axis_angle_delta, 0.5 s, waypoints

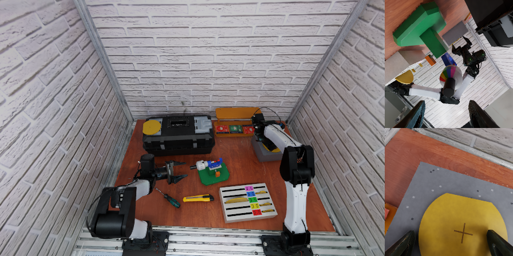R 500 -349 96, 25 -59 -77, -90 -43 4, 88. L 284 147 141, 29 -94 -18, 78 13 61, 54. Camera -91 82 894, 65 3 -76, 3 -100 -2

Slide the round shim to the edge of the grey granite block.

right position: -3.2 -1.4 0.0; rotation: 0.00 1.00 0.01 4.6; gripper: 8.9
left position: 0.0 0.0 0.0; rotation: -0.46 -0.19 -0.87 0.2; gripper: 5.5
